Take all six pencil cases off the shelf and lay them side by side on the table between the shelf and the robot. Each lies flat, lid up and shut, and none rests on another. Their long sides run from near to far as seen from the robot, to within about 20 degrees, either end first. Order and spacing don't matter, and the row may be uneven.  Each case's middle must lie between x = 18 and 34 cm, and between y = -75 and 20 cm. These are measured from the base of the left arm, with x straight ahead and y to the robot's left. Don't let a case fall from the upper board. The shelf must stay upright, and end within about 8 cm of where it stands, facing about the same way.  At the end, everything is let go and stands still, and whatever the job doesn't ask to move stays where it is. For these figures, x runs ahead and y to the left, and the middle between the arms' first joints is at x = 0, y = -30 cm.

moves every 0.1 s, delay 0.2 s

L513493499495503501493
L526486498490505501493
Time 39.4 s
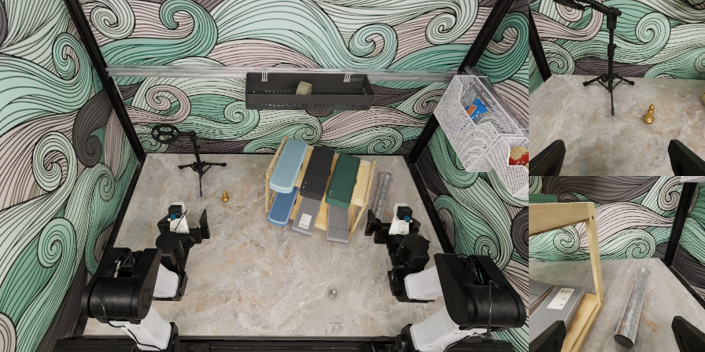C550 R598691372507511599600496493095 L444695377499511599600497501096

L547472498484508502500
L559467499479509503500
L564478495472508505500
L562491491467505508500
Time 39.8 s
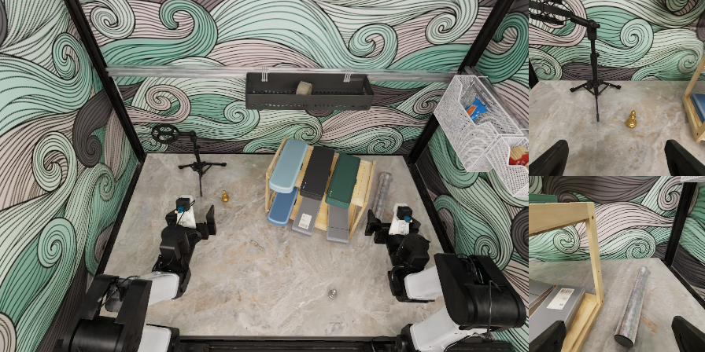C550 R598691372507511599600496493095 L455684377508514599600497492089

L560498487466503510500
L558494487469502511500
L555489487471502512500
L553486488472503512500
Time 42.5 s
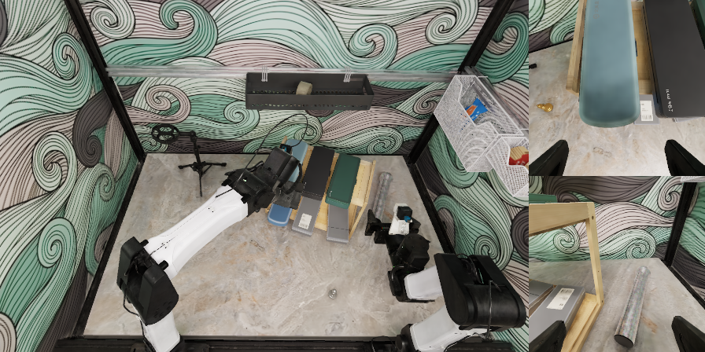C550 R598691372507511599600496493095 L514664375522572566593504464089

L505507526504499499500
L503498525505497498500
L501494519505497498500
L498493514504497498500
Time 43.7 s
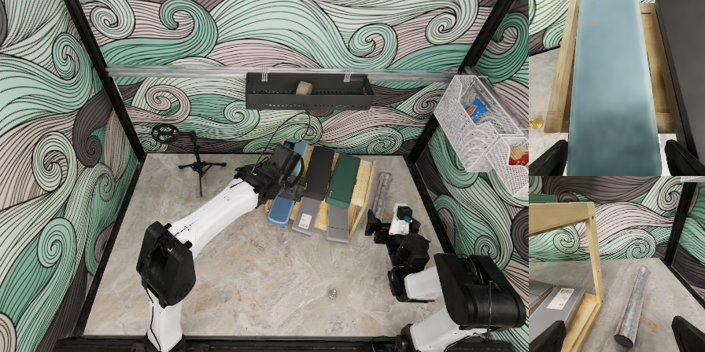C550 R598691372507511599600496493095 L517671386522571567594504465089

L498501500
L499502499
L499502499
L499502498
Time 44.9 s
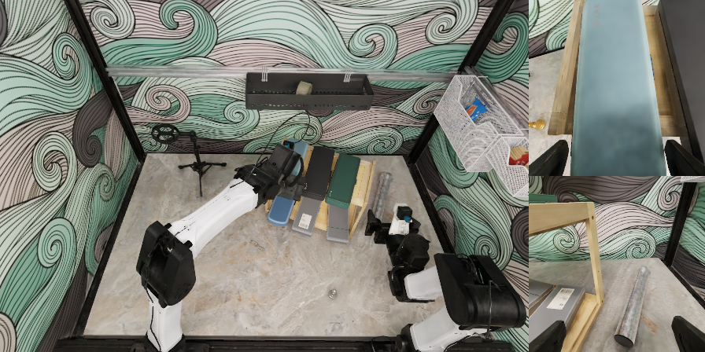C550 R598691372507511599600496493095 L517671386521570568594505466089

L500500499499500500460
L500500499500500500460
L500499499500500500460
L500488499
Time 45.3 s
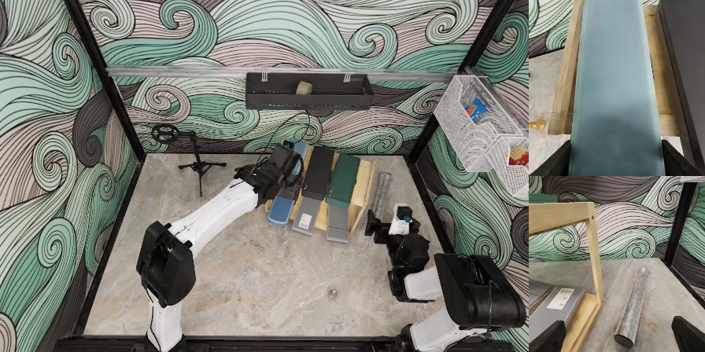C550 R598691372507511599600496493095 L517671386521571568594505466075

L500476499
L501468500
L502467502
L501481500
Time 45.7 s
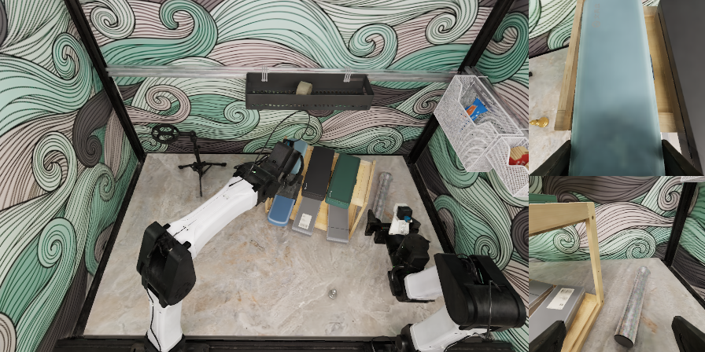C550 R598691372507511599600496493095 L516667386521571567594505466075

L500496499
L501503500
L502502501
L503499503
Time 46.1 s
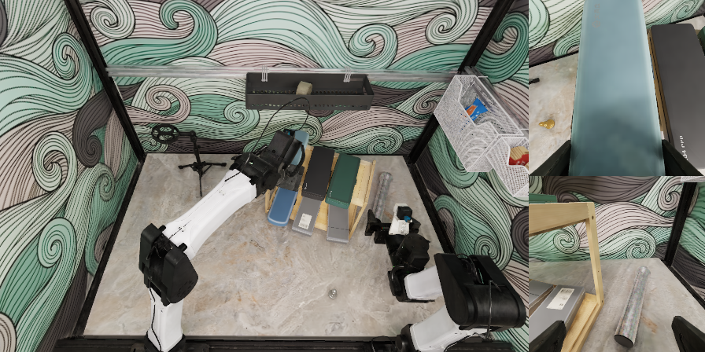C550 R598691372507511599600496493095 L516661386521571568594505466075

L504497503
L504496503
L504496503
L503495503
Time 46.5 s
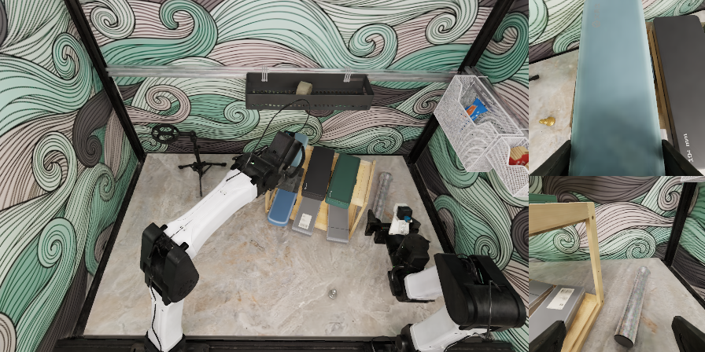C550 R598691372507511599600496493095 L516662386520572567594506466075

L503496502
L502498501
L502499501
hold
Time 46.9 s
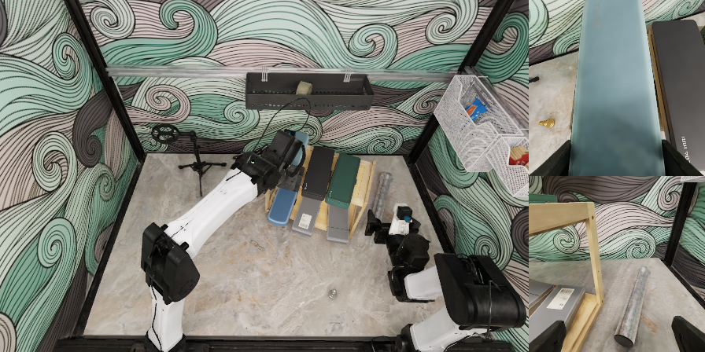C550 R598691372507511599600496493095 L516661386521571567594505466075

hold
hold
hold
hold
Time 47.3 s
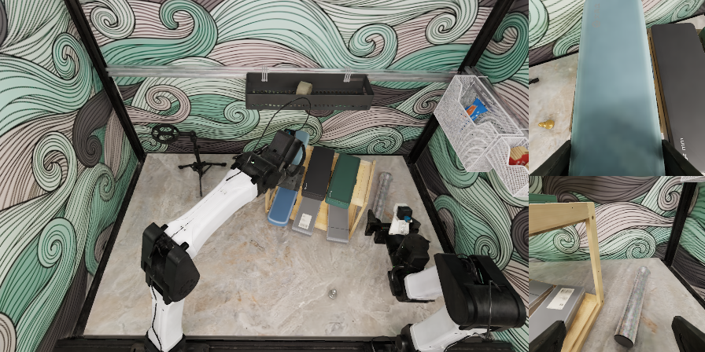C550 R598691372507511599600496493095 L517661387521570568594505466075

hold
L489498489500498500490
L479495478500495499490
L456494464500493500490
L437484456502492499490
L427483456503494498490
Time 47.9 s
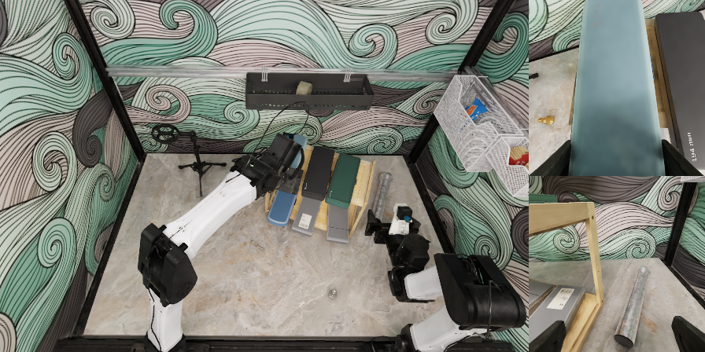C550 R598691372507511599600496493095 L515663385520572567594505466075

L425489460504496498490
L429507464502499499490
L436523464500504500490
L440532466500505500490
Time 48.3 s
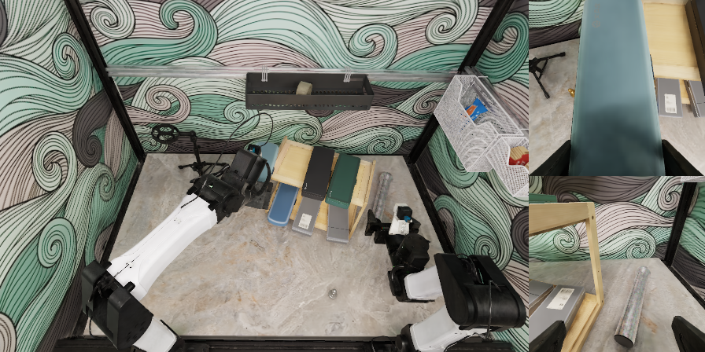C550 R598691372507511599600496493095 L491661370515571569597505474075

L442534468501505499490
L445534470503505498490
L448535472504506498490
L450536474505507498490
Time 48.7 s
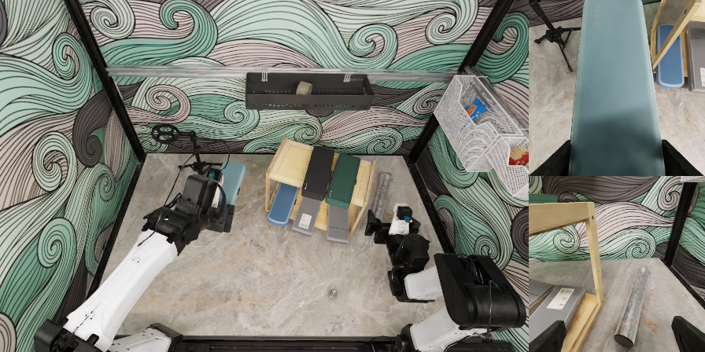C550 R598691372507511599600496493095 L467672359512573568597505477075

L451536475505508499490
L452536477506508500490
L453536478507508500490
L452538478508508501490
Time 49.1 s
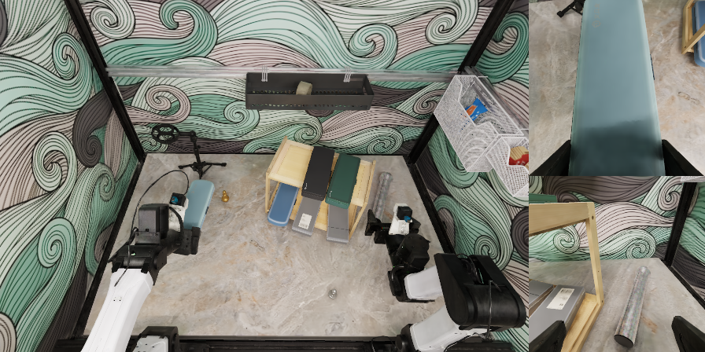C550 R598691372507511599600496493095 L444685351508572569598505483075

L451539479508507502490
L453541480508506502490
L454544482507505502490
L463544486506504501490
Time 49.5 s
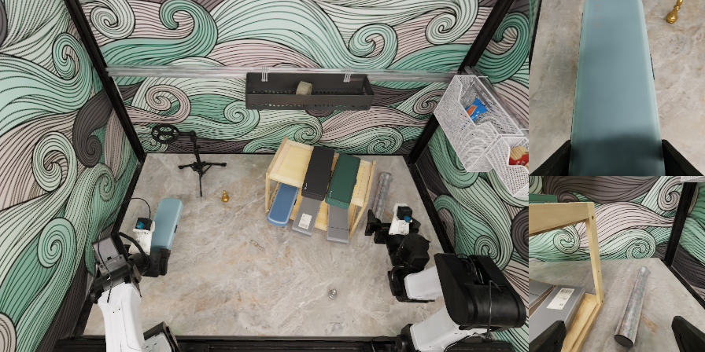C550 R598691372507511599600496493095 L421700343502571570600506492075

L471541490506503501490
L484530497508504502490
L491522501508504502490
L497516501506502501490
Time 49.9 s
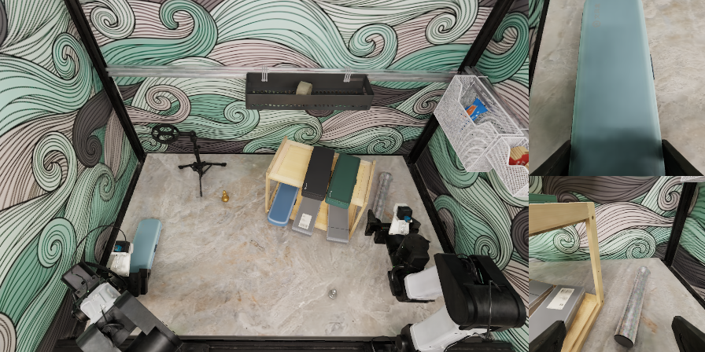C550 R598691372507511599600496493095 L406717336499573568600503498075

L499513500503499499490
L504507500503499498490
L506504499502500497490
L508503498502500497490
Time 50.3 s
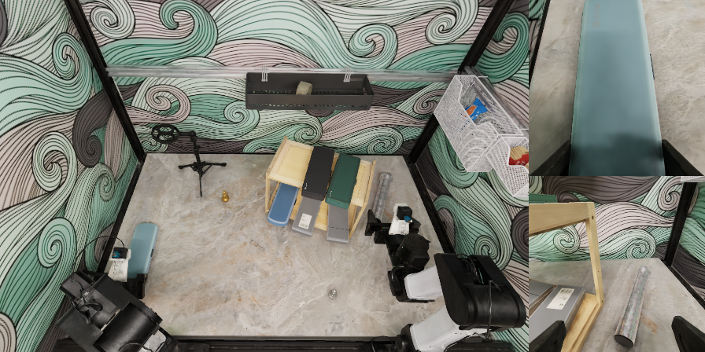C550 R598691372507511599600496493095 L402723336497571570600506499075

L510503497501500496490
L511503496501500495490
L512504496500500495490
L511503497501501495490
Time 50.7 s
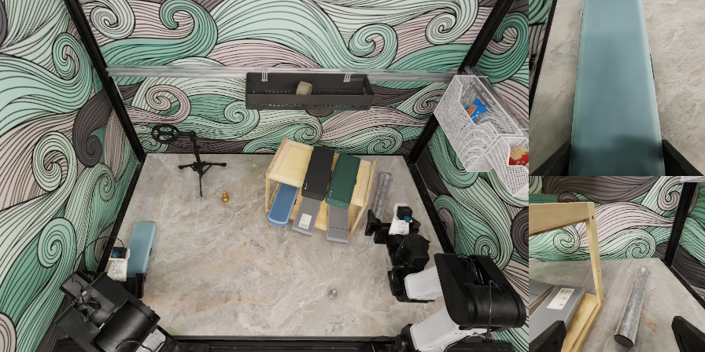C550 R598691372507511599600496493095 L401723336495570571600508499075

L508500499501501496490
L506498500501501497490
L504499500
L503499500
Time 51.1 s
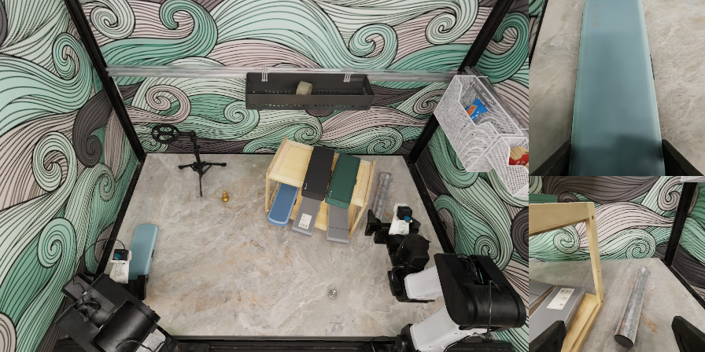C550 R598691372507511599600496493095 L403724335497571570600504500075

hold
hold
hold
hold
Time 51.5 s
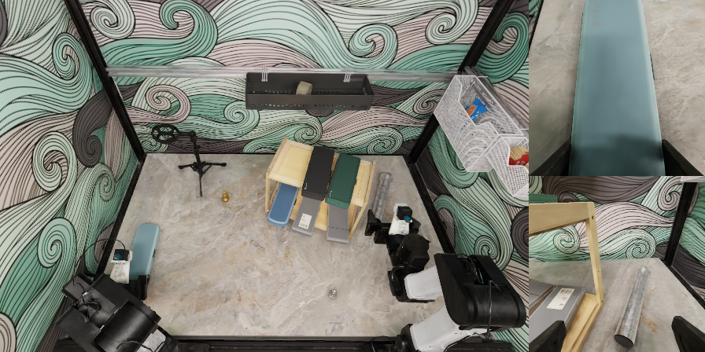C550 R598691372507511599600496493095 L404724335499571571600503499075

hold
L499499500500500501517
L499498500500500501517
L500496500500500501516
L500495500
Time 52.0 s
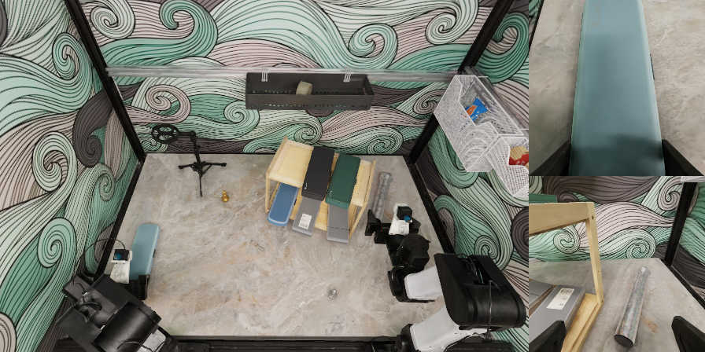C550 R598691372507511599600496493095 L404724335499570571600503499083

L500483499
L500472499
L501457501499500499489
L504450501499501498489
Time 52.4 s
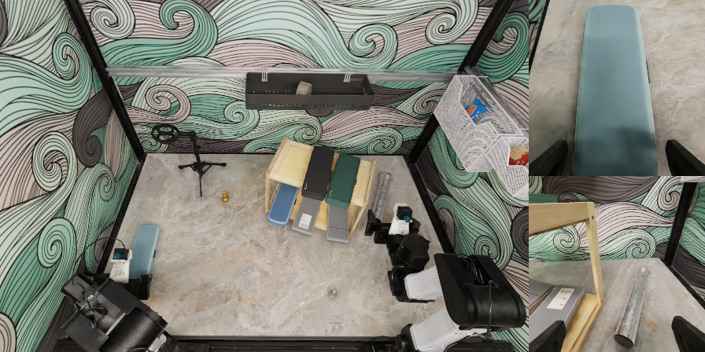C550 R598691372507511599600496493095 L404721335498570572600504499091

L526448503497503496493
L546448505496505495500
L566453508495506494500
L571459507493503494500
